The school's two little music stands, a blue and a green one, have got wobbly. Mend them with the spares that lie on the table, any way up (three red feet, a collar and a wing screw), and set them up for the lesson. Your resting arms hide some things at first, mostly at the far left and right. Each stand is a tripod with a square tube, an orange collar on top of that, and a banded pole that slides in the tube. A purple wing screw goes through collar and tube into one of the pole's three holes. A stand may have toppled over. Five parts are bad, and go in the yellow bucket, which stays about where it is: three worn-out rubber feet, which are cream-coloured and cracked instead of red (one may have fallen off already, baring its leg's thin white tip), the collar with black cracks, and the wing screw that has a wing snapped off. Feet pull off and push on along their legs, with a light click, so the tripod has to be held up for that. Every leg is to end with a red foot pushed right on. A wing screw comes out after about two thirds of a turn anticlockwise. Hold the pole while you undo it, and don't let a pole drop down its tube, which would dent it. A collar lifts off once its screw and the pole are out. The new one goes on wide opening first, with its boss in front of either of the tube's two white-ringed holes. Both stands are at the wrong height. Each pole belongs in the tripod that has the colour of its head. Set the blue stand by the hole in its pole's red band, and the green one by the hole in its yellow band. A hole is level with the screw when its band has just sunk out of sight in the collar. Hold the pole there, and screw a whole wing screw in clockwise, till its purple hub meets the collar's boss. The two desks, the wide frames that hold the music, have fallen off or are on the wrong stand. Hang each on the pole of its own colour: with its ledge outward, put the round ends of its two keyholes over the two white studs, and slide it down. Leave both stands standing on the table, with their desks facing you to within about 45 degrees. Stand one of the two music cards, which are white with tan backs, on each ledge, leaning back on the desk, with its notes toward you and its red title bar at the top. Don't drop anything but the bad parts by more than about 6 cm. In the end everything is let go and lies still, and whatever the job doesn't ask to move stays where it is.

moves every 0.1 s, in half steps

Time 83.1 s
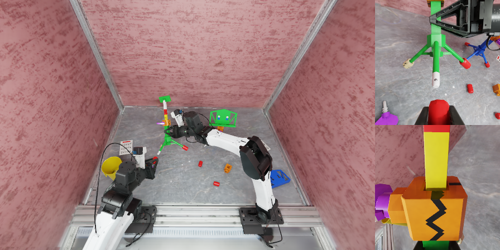C551 R472672377412539526546562563020 L465672334542541581588461474022

R501496502
R501496502
R501496502 L499504498
R501496502 L499504498
L497504500
L497504500
L499504498
L499504498
L499504498
L501506504
L503508510500496500490
L502508513
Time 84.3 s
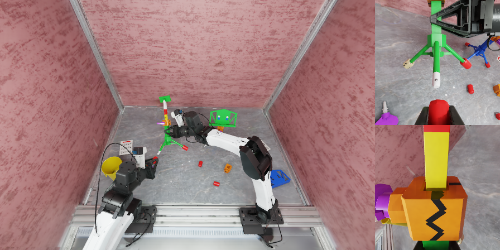C551 R472672377412539526547562563020 L465673334542542581588461474022

L503504518503496498490
L501498522505494497490
L502496520507494495490
L502492516506494498490
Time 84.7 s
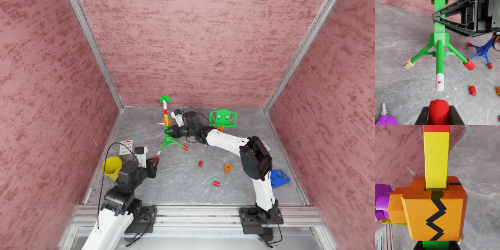C551 R472672377412539526547562563020 L466675336541542581588460475022

L501490512506496498490
L500488510504496499490
L499490508
L500492507
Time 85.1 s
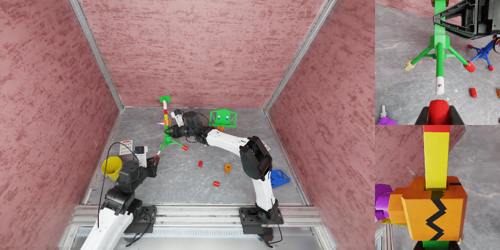C551 R472672377412539526547562563020 L466675337540541582589461476022

L501492504
L500492503
L500494503
L500496500
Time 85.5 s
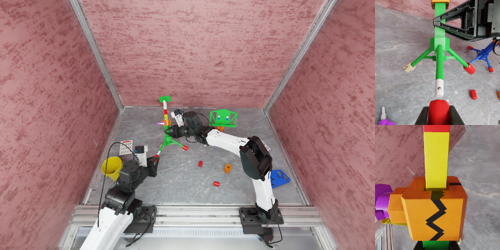C551 R472672377412539526547562563020 L466674338540540583589461476022

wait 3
L498496494502500499490
L497494490502500496490
L497494490
L499500496
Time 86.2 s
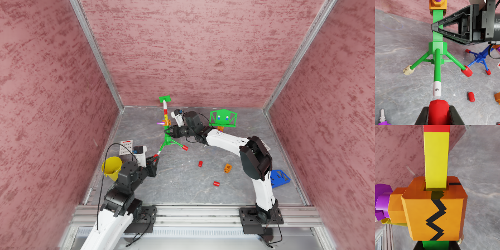C551 R472672377412539526547562563020 L466672337540537584588460476022

L502508503
L502510503
L504508502
hold
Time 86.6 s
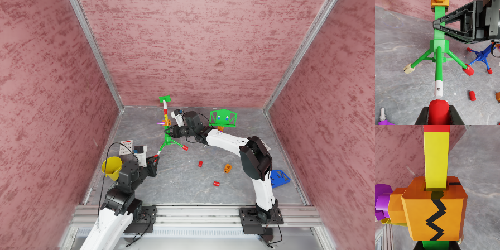C551 R472672377412539526547562563020 L466673338540539583588460476022

hold
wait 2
L502502503
L502502506500498497490
L503502508
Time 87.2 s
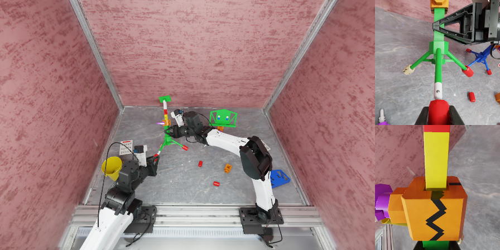C551 R472672377412539526547562563020 L466673338540538584588459476022

L504504509
L504508509
L503512508
L501512504
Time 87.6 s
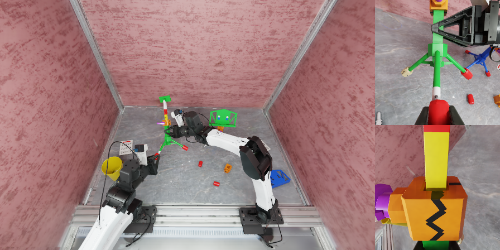C551 R472672377412539526547562563020 L466673339540537584588458476022

L500510503
L500510503
L498510501
L501508504
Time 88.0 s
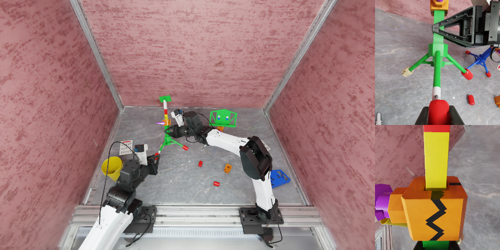C551 R472672377412540527547562563020 L466673340540537584588458476022

L500508507
L502506513
R498498497 L503506515
R495498493 L502504513
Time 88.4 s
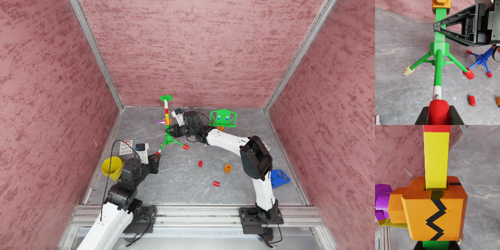C551 R473672379413540528548561563020 L467674341540538583588458477022

R495498489 L501502509
R494498487 L499500506
R494498492 L500496503
L498496501
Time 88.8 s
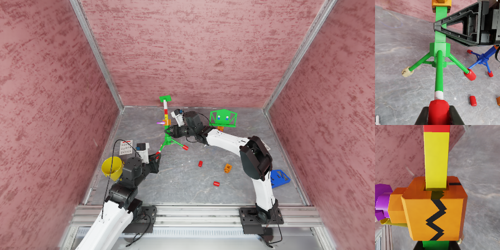C551 R473672377412540527547561563020 L467675342540538583588458477022

L498496501
L498496501
L500496500
hold
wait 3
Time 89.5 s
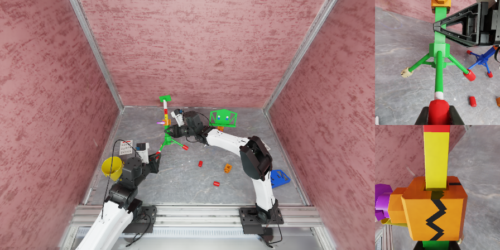C551 R472672377412539526547562564020 L467674342540538584588458477022

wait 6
R497502492498498501490 L502496506502498499490
R495500486498496501490 L501494512
R492500481497494502490 L503492515502498496490
R489502478497492502490 L503492518
R489502474496490501490 L503494518
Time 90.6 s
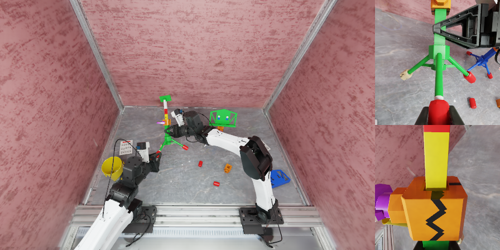C551 R473672377412539526547562563020 L468674343540537584588458477022

R484500467496488501490 L504494519
R483500465496488501490 L502492516
R481500462494488502490 L501492512
R483500465494488502490 L499492508
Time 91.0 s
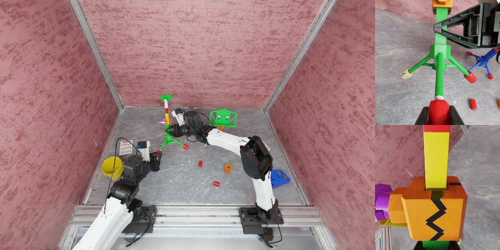C551 R473672379412539528547561563020 L468674344540538583588458477022

R485500472496490501490 L500494507
R487502475497492502490 L500494507
R489502481497494502490 L499496506
R491502484498496501490 L499496506
R493502490 L499498506500498497490
R495502489 L501498504
R494502487 L501498504
R494502487 L499498506
R494502487 L501496504
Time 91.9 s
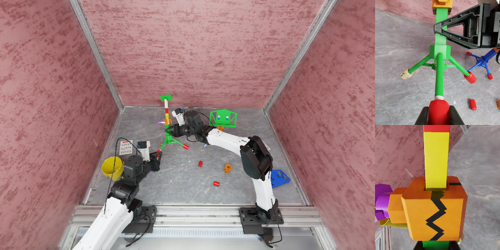C551 R473672379412539528548561563020 L468675345540537583587458477022

R494502487 L501496504
R494502487 L500496503
R494502487
R494502487
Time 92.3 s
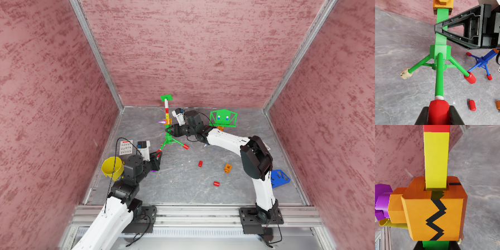C551 R474672379412539528548561563020 L468675345540537583587457477022

R494502487
R494502487
R494502487
R494502487
R495504489
R495504489
R495504489
R495504489
R495504489
R495504489
R496504491
R496504491
R491504480496494501490 L501496504
R486504470494490502490 L501492509502500499490
R482502461493488500490 L501488512503500498490
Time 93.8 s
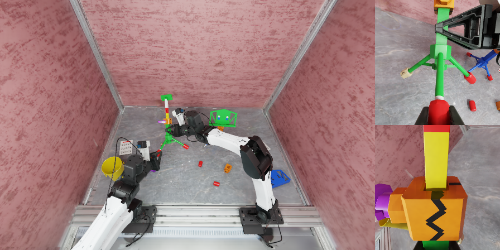C551 R474671379412539529548561563020 L468675345540537584587457477022

R478502452491484501490 L502484513
R471500442490480503490 L502482513505500494490
R467500433488478504490 L502478516505500494490
R467500433487478502490 L500478514507500495490
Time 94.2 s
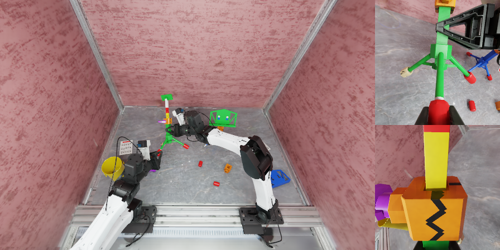C551 R474672380413539529548560564020 L469675346541538583587456478022

R467500433487478502490 L501478512507500495490
R472500444487482502490 L500480510508500497490
R477500453490484503490 L500482507507500495490
R481500459491488501490 L500482507505500497490
